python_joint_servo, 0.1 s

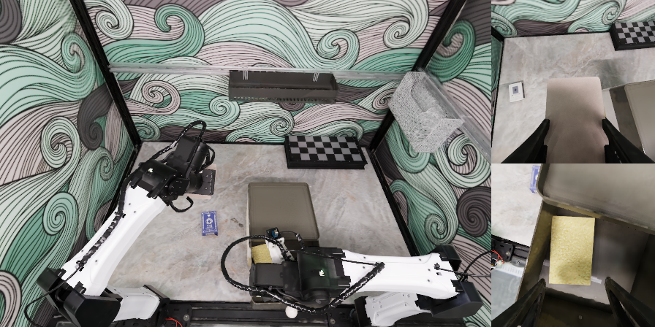R joints 88 83 82 -80 22 67, 68 -36 204, 38 13 -91, 34 -94 1, 81. L joints -28 75 87 -65 -11 -19, 300 181 290, 62 -11 -78, -12 -99 5, 58. Camera -144 60 877, 66 -1 -75, 2 -100 2
right.servo_j([1.541, 1.455, 1.428, -1.398, 0.385, 1.177])
right.gripper.move(0.081)
left.servo_j([-0.494, 1.312, 1.516, -1.131, -0.197, -0.329])
left.gripper.move(0.058)

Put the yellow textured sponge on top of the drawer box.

right.servo_j([1.519, 1.480, 1.377, -1.280, 0.451, 1.190])
left.gripper.move(0.053)
